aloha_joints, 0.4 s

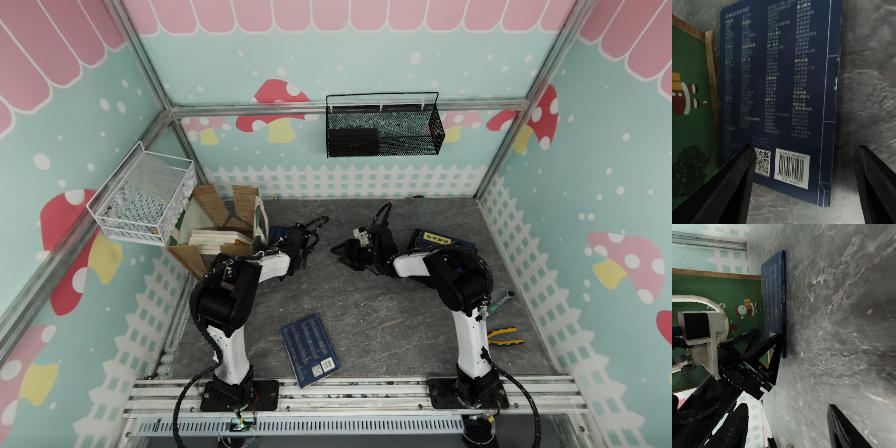R joints 28 123 67 26 -39 66, 410 39 70, 28 87 -40, -6 -40 -91, 54. L joints -22 109 60 -7 -25 -1, 438 214 37, 62 23 -75, -7 -94 -34, 68. Camera -129 47 890, 64 0 -77, -1 -100 0
[-0.377, 1.905, 1.054, -0.115, -0.439, -0.018, 0.73, 0.495, 2.143, 1.163, 0.461, -0.687, 1.161, 0.58]

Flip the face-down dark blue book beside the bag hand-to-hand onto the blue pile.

[-0.337, 1.924, 1.000, -0.039, -0.415, 0.018, 0.73, 0.495, 2.143, 1.163, 0.461, -0.687, 1.161, 0.58]
